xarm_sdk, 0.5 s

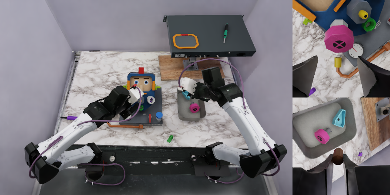R 271 -228 227, 52 25 -82, 85 -27 46, 18. L 234 145 197, 66 -32 -68, -67 -66 -35, 75. Camera -164 42 956, 49 -1 -87, -1 -100 1
right.set_servo_cartesian([271.4, -227.8, 227.2, 150.7, -20.6, 83.2])
right.set_gripper_position(167)
left.set_servo_cartesian([233.9, 145.4, 196.6, -152.8, -40.3, -64.0])
left.set_gripper_position(713)

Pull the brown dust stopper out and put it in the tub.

right.set_servo_cartesian([313.5, -247.3, 171.4, 155.8, -20.5, 79.5])
right.set_gripper_position(23)
left.set_servo_cartesian([233.9, 144.0, 196.5, -152.8, -40.3, -64.0])
left.set_gripper_position(720)
